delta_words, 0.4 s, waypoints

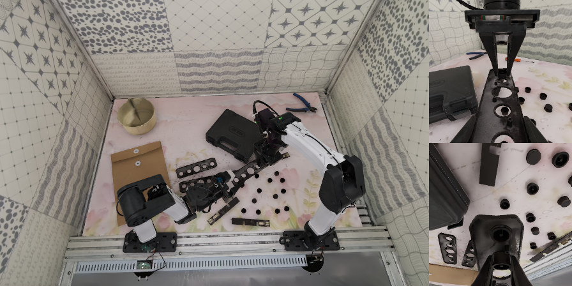R 163 843 406, -19 98 -9, 57 3 -82, 20. L 68 852 345, 82 9 57, 57 4 -82, 49. Camera 977, -2 86 51, 100 2 0

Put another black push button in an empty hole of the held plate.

R left 4 down 4 near 2 tipnear 1 tipleft 1 close 5 L right 0 ccw 1 close 23
